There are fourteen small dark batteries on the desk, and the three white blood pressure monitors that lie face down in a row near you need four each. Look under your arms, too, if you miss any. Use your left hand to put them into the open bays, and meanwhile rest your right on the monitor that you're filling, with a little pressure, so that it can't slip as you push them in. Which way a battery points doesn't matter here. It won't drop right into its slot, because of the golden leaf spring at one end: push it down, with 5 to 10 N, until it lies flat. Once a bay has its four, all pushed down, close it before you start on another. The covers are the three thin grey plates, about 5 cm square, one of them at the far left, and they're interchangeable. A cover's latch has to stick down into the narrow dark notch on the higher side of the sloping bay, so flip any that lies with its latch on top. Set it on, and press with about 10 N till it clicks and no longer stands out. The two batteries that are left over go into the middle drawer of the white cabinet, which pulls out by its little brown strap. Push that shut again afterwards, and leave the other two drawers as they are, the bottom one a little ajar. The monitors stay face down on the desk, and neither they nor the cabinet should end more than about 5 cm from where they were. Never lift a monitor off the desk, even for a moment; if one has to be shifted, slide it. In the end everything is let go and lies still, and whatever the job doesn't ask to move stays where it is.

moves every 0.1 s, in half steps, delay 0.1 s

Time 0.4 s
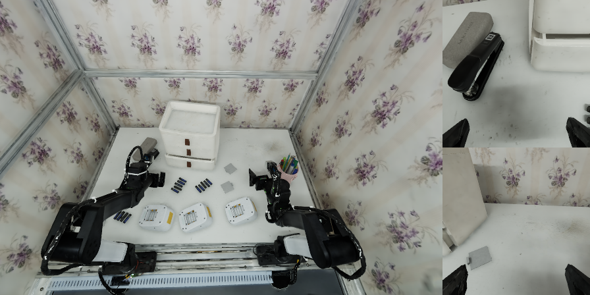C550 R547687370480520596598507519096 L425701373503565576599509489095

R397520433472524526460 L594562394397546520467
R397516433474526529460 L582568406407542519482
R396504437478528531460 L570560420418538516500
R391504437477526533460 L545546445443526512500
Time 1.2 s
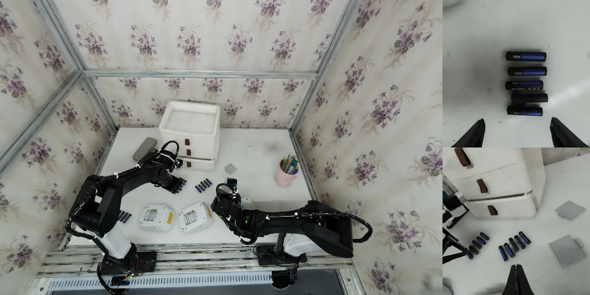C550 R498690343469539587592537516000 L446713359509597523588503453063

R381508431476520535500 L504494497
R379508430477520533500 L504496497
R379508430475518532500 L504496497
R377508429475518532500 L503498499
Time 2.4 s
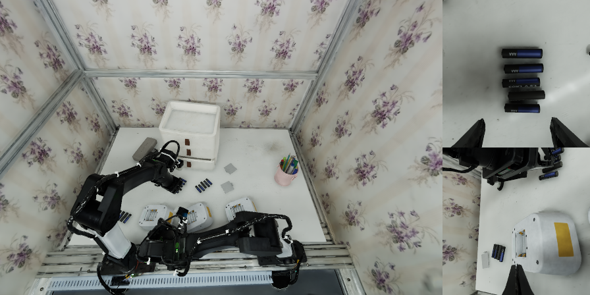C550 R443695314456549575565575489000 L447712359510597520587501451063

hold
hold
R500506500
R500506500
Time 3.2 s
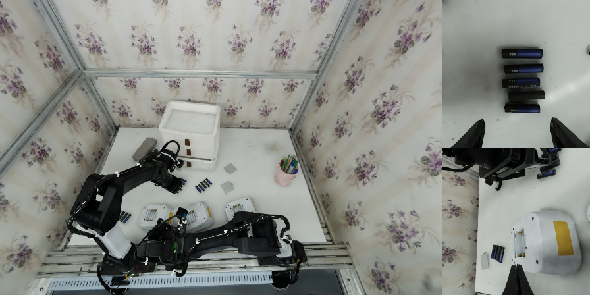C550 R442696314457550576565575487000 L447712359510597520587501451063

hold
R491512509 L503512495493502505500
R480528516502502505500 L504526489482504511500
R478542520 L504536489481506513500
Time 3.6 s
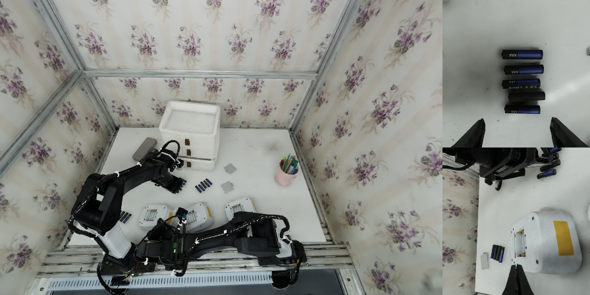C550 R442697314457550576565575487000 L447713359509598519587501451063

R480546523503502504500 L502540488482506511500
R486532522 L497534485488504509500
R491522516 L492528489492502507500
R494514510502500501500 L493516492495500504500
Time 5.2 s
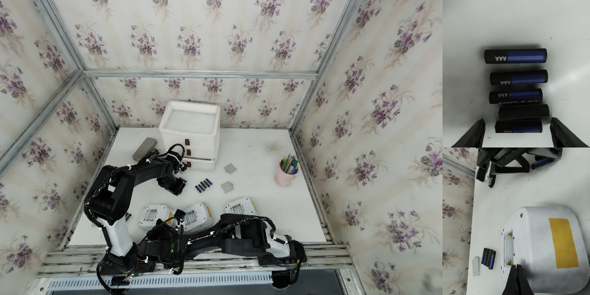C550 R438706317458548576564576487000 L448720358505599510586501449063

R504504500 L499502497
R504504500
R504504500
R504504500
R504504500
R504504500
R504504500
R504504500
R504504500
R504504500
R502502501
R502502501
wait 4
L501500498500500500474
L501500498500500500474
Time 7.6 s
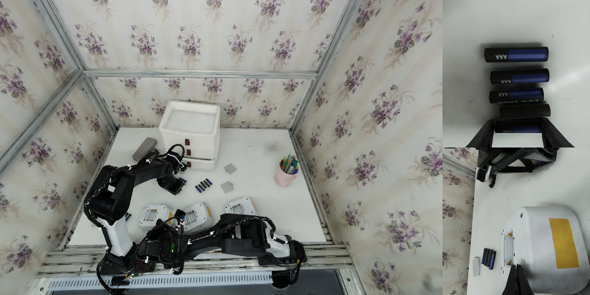C550 R438706317457548577564576487000 L448720358505599510586501449045

L508430493499506493490
L509398489500512491490
L488372473510540483490
L469364453516568475490
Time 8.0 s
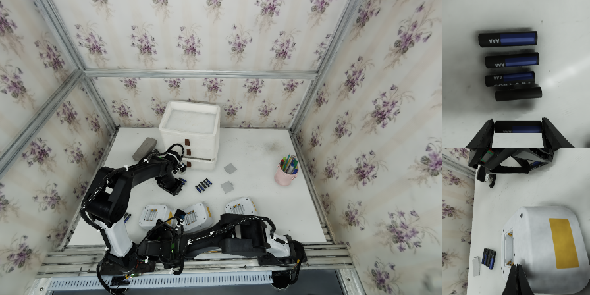C550 R438706317457548577564576487000 L447715355506600507584499445045

L437398421517592473490
L420442398514608476490
L418476385512622479490
L423484388514628478490
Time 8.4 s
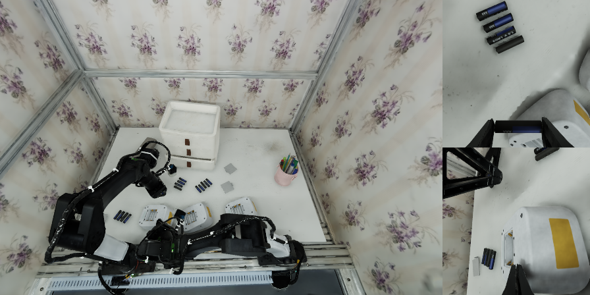C550 R438706317457548577564576487000 L435702344520598510558496419044

L434490408522624480490
L444496425526618482490
L472516443518592485490
L494532458507566488490
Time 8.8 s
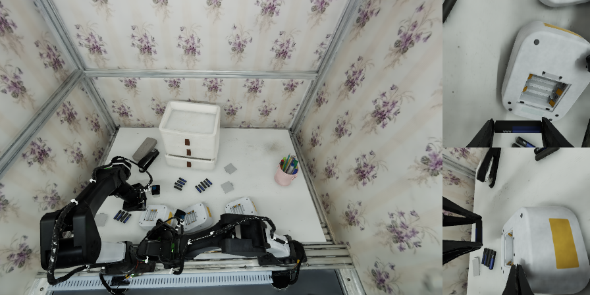C550 R438706317457548577564576487000 L420704331529596502511499401044

L509522475503540490490
L511508492503522490490
L508492507507512492490
L507488508506506494490
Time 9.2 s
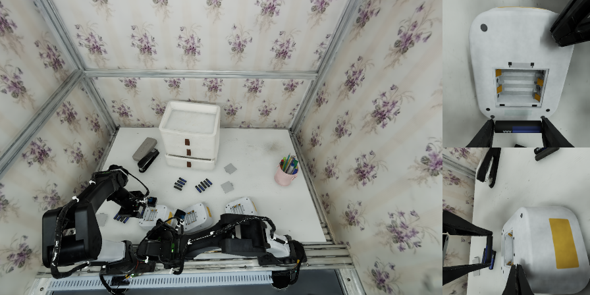C550 R438706317457548577564576487000 L419708326531595495490498401044

L508488507504502493490
L509488508504502493490
L508488507503500495490
L506490506
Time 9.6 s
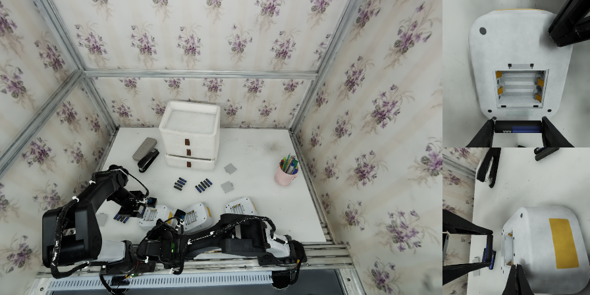C550 R438706317457548577564576487000 L420708326532595496487500401045

L504490505
L503492504
L500494500
hold
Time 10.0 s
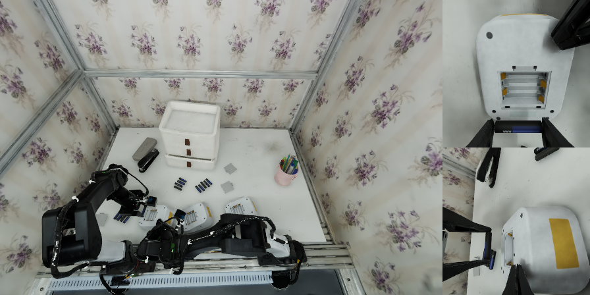C550 R438706317457548577564576487000 L420707327533594497487501401045

hold
hold
L504508497
L509516496504500500490
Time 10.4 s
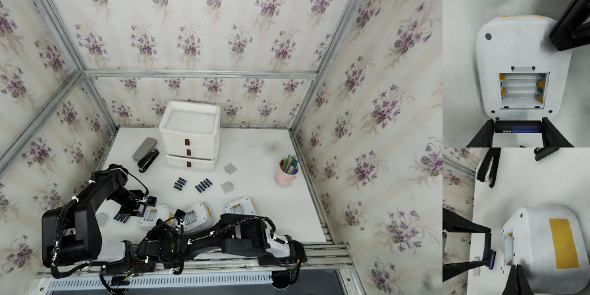C550 R438706317457548577564576487000 L421707327534594496487501401045

L513524493
L516530488
L513530489500498500490
L509530491
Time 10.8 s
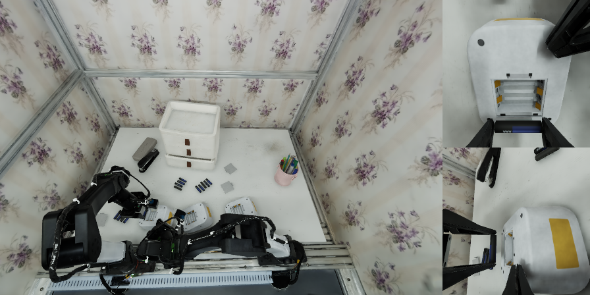C550 R438706317457548577564576487000 L422709325534594497487501401045

L506522497
L504516497
L502512501
L501512498
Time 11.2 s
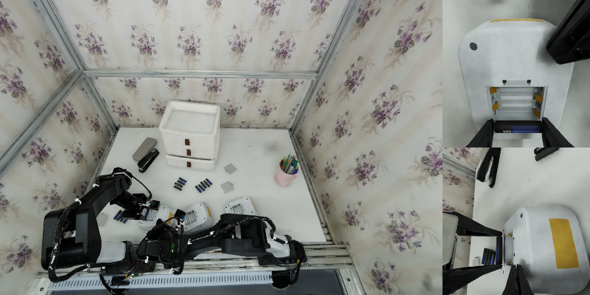C550 R438706317457548577564576487000 L423711325534594497487501401045

L502510497
L502510497
L502508497
L500506500
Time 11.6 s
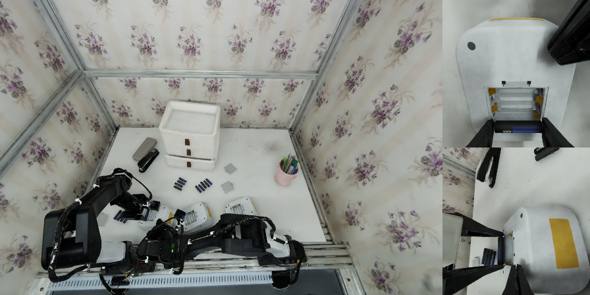C550 R438706317457548577564576487000 L423712324534594497488501401045

hold
hold
hold
hold
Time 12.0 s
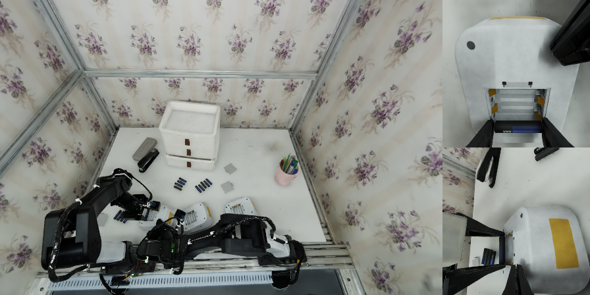C550 R438706317457548577564576487000 L423713325533594498488502401045

hold
L501500498497500501514
L501500498497500501506
hold
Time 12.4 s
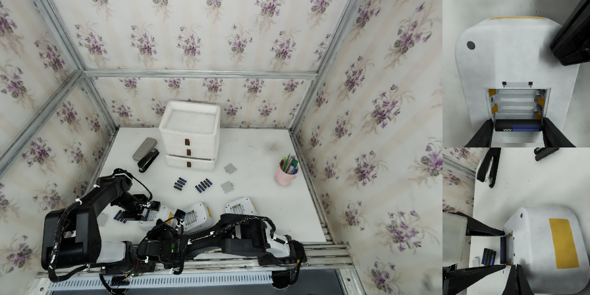C550 R438706317457548577564576487000 L423713325533594498488502401050

hold
hold
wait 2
L493480501
L487460502
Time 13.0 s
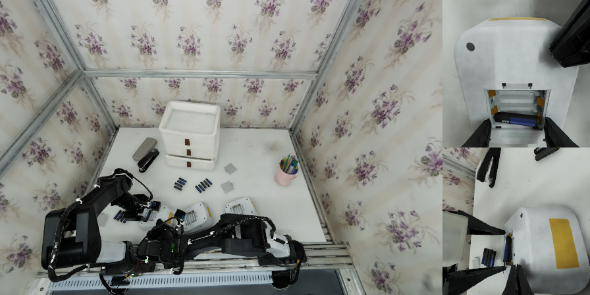C550 R438706317457548577564576487000 L423713324534594497488501401051

L488462505
L491474504
L495492497502502501469
L496498500504502500469
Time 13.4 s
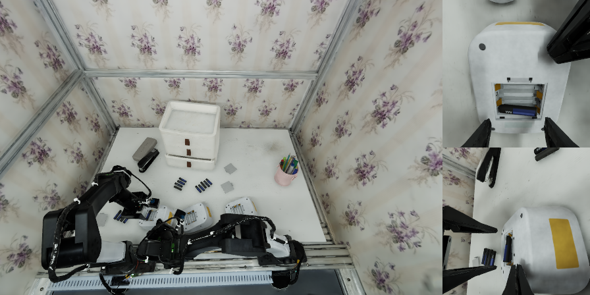C550 R438706317457548577564576487000 L423709325534594496488500401043

L498506499504502500484
L500514496
L500512496
L500508500
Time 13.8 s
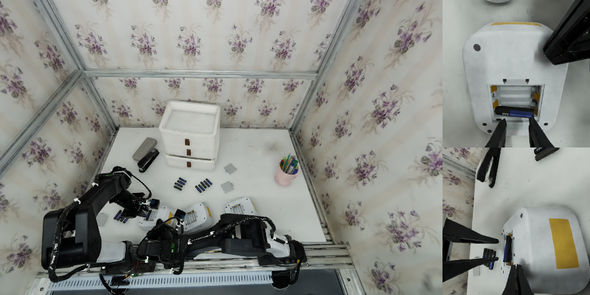C550 R438706317457548577564576487000 L423710324534594495488499401020

L499502506506502501500
L499500506506502501500
L498500503
L498500503
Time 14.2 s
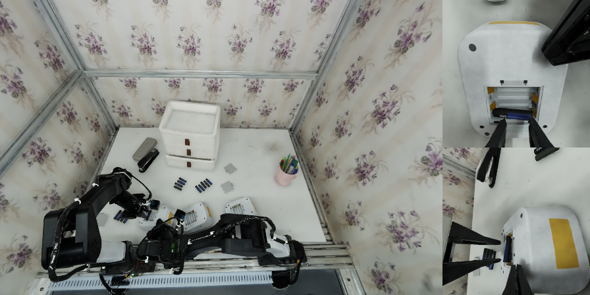C550 R438706317457548577564576487000 L423710324534594495488499401020

L500508504
L503514506506502501500
L505522498502502501500
L508526491496502500500
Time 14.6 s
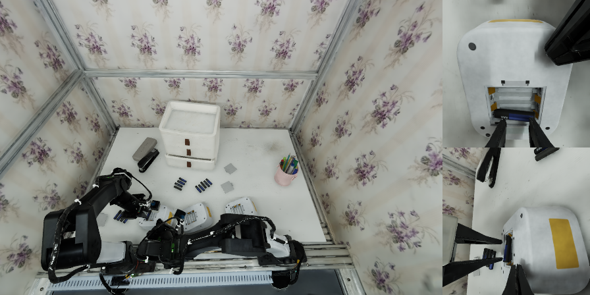C550 R438706317457548577564576487000 L423712324534594497488501401020

L508520491
L505518491
L505514491
L504512493
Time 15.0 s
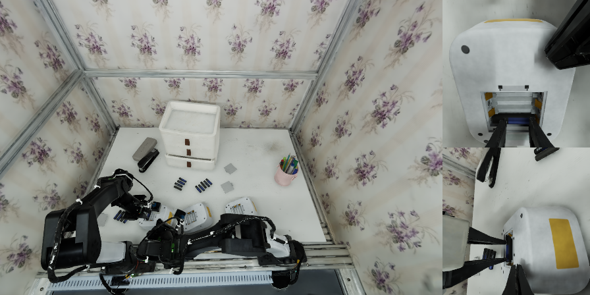C550 R438706317457548577564576487000 L424713324533594497487501401020

L504510493
L504510493
L504508493
L504508493
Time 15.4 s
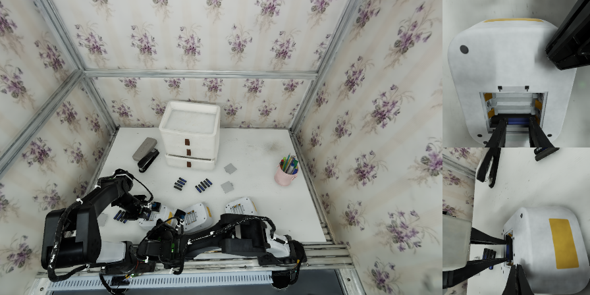C550 R438706317457548577564576487000 L424713324533594497487501401020

L499494490495498502500
L495478488493498501500
L495450502496488503500
L495424518500480504500
L520422571507450508540
L542434606508420511540
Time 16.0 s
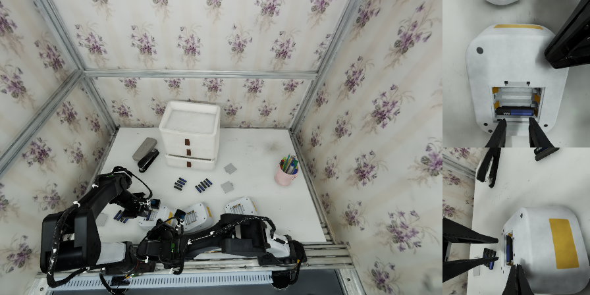C550 R438706317457548577564576487000 L424707326533594499492501400029

L565462617501396510523
L568480628500378509500
L567490634500368509500
L569488639502364508500
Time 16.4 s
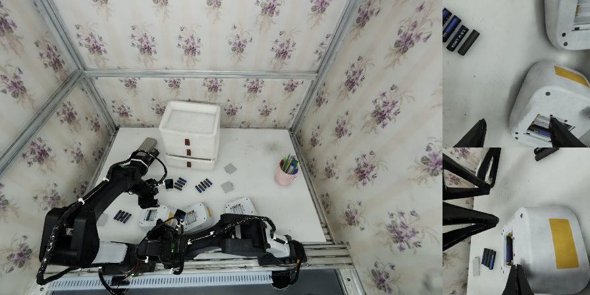C550 R438706317457548577564576487000 L436702339526596509531500405060

L566496640506370506500
L563508634511378501500
L541538603510404499500
L526560576510428499500
